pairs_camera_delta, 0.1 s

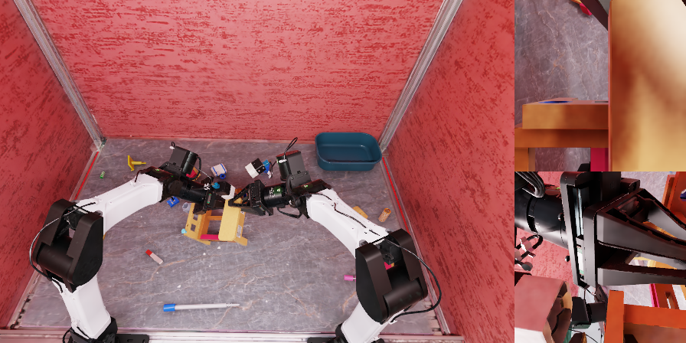R -59 87 782, -93 23 28, 35 43 83, 20. L -85 96 864, 80 35 48, -14 90 -42, 12. Camera 872, 2 -63 -78

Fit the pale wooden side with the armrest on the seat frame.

R: position x=+5 y=+0 z=+5 rotation rx=-1.1 ry=+1.4 rz=+0.2 grip=+1 | L: position x=-5 y=+4 z=+3 rotation rx=+0.1 ry=-1.3 rz=+0.8 grip=-12
